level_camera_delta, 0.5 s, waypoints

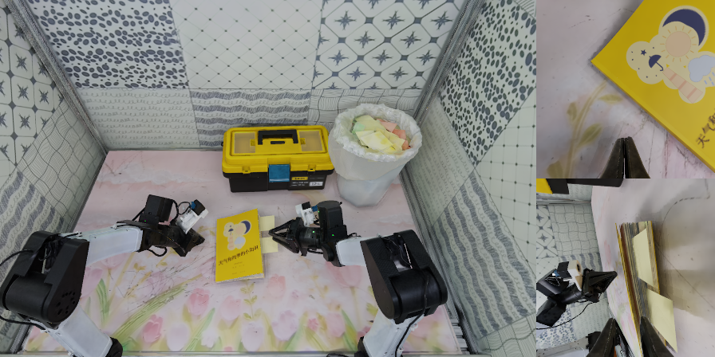R 21 805 445, -87 39 29, 37 92 -13, 22. L -206 851 453, 53 78 32, 70 -19 -69, 0. Camera 884, 0 78 63, 100 0 0

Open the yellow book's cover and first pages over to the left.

R500502497500500500499 L499487493462465492500
